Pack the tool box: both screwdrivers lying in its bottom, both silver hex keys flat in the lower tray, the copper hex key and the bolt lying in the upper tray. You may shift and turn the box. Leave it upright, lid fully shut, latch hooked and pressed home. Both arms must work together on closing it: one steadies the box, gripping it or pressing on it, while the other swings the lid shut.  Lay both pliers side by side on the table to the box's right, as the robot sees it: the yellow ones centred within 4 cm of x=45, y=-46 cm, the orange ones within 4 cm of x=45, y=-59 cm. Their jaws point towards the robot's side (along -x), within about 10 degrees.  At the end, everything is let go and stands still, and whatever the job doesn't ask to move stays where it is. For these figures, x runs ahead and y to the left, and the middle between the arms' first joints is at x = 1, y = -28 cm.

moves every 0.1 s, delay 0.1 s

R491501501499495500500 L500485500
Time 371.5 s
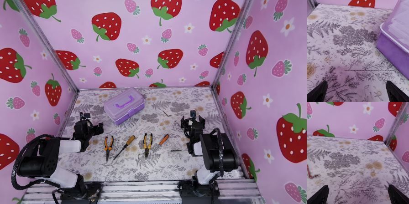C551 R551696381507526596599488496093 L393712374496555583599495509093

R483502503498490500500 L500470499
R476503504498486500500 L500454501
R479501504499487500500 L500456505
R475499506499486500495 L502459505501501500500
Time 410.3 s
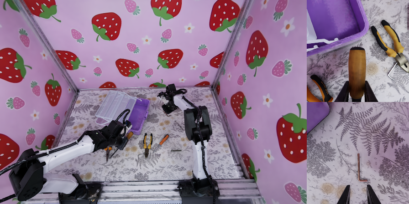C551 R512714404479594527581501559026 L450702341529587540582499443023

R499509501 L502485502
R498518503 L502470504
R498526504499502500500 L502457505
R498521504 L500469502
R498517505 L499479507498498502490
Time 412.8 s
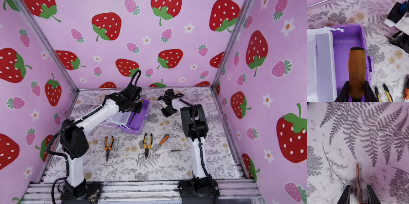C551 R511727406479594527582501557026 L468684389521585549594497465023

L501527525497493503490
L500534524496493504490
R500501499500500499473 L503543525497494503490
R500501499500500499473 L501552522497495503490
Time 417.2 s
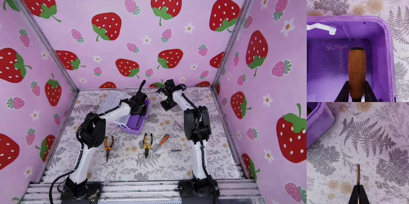C551 R510707405480594527582501558004 L470714401514587548597499474023

hold
hold
L500499500500500500514
L500499500500500500508
L500499500500500500507
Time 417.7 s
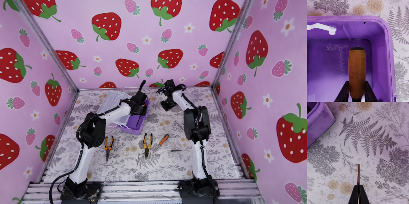C551 R510707405480594527582501558004 L470714401514587548597499474032

hold
hold
hold
hold
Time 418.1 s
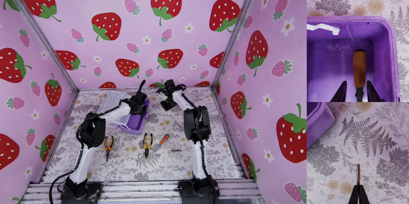C551 R510707405480594527582501558004 L470714401514587548597499474031

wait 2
L500484499
L500470499
L501455500
L502456502
R496502490500495500497 L500454499
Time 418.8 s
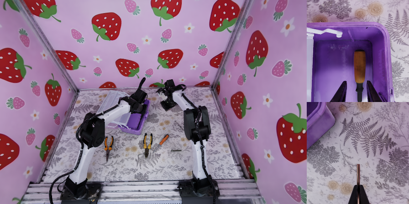C551 R510707405480594527582501558004 L470706402514586548597499474031

R493503481500490500497 L497455495
R490502472500486500497 L497450495
R491490480503489501497 L498458496
R486479483506487502497 L491462493
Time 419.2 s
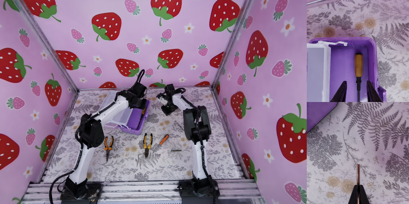C551 R510715397480596519577504563004 L471692403515585550597498474031

R484477482508485503497 L484467488497500502500
R485482475506483502497 L481461486
R483487467504480501497 L472457486
R481488464504478501497 L462462484502500499500
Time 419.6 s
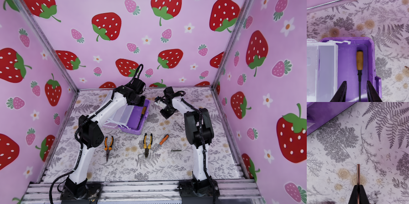C551 R506713390476595518568503573004 L467685399514587547597499474031

R484488473504482502497 L466474486
R483488471504481502497 L467487488
R481489469505480502497 L471497491503502499500
R485490473504483502497 L478504493502502500500
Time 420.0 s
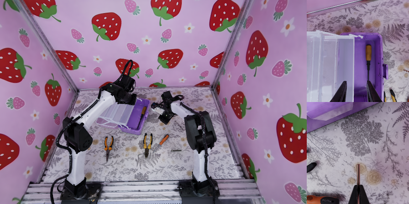C551 R501713380473595514554503584004 L455679393513588547597499475031

R481489470504481502497 L475500495504502499500
R479490470504480502497 L473494497507502497500
R483491474503483502497 L478495496505502498500
R479492470502481502497 L475493496506501498500
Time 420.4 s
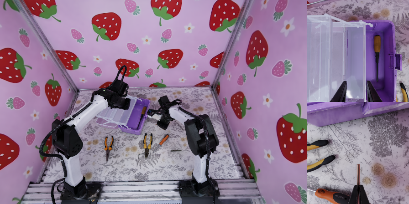C551 R494714370470595510538502593004 L444682388512588546597500476031

R477492469502480502497 L474494497506502497500
R482493473502483502497 L479500495504502498500
R477492471502481502497 L474499495504502498500
R475493470502480502497 L473498495506502498500
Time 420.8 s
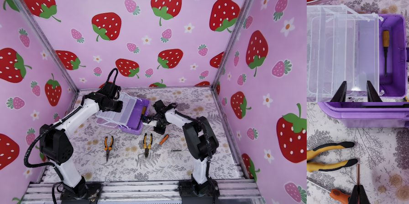C551 R488715362469595505521502598004 L436681386512587548597499476031

R480493475502484502497 L479499494504503499500
R476493472501482502497 L475498495505502499500
R474493472501481502497 L473498495505503499500
R479492478501484502497 L478501494504503499500
